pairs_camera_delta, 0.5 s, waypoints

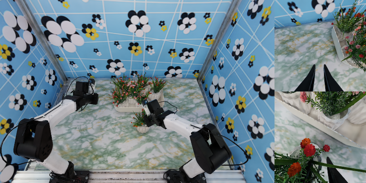R 70 170 895, -25 18 95, 87 -39 31, 33. L -275 36 921, 13 -6 99, 98 14 -12, 23. Camera 882, -1 -64 -77

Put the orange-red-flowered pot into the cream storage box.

R: position x=-1 y=+1 z=+1 rotation rx=+0.0 ry=-0.1 rz=+0.0 grip=-33 | L: position x=+0 y=+0 z=+0 rotation rx=+0.0 ry=+0.0 rz=+0.1 grip=+1
